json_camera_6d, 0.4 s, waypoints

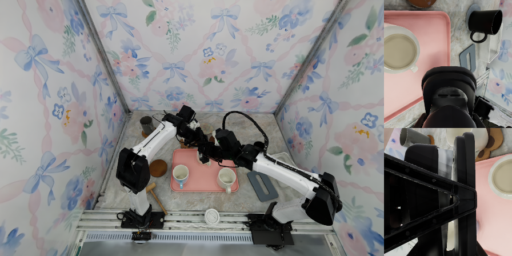R 55 114 775, -63 7 77, 72 44 54, 44. L 58 80 812, 68 48 55, 73 -43 -53, 39. Camera 902, 1 -63 -78
{"right": {"position": [0.055, 0.114, 0.775], "rotation": [0.301, -0.896, 0.327, 0.717, 0.439, 0.542], "gripper": 0.044}, "left": {"position": [0.058, 0.080, 0.812], "rotation": [0.013, -0.766, 0.642, 0.730, -0.432, -0.530], "gripper": 0.039}}

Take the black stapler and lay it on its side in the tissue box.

{"right": {"position": [0.054, 0.114, 0.776], "rotation": [0.293, -0.898, 0.328, 0.716, 0.434, 0.547], "gripper": 0.000}, "left": {"position": [0.058, 0.081, 0.813], "rotation": [0.014, -0.764, 0.645, 0.731, -0.432, -0.528], "gripper": 0.000}}
